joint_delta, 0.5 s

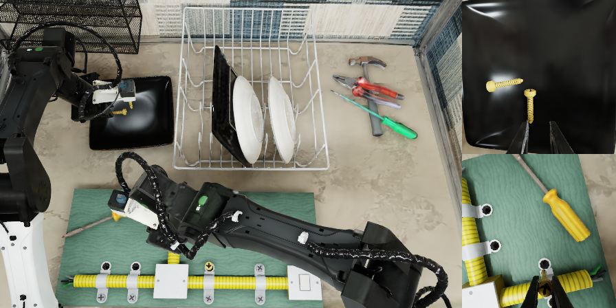R joints 62 109 86 -40 -4 -11, 213 111 114, 14 43 -89, 96 -29 0, 14. L joints 1 138 123 -66 20 86, 509 255 60, 14 -34 -93, -99 -8 -12, 21. Camera 14 -6 881, 42 -3 -91, -3 -100 2

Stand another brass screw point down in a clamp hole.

R500500500500500500486 L507499496521493518501
